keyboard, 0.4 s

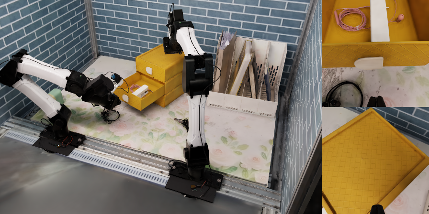R 51 627 1266, -12 71 69, 99 1 16, 0. L -191 794 1097, 51 62 60, 75 2 -66, 0. Camera 919, 0 60 80, 100 0 0

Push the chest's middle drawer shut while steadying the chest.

L> d1 f10 w2 i1 l1
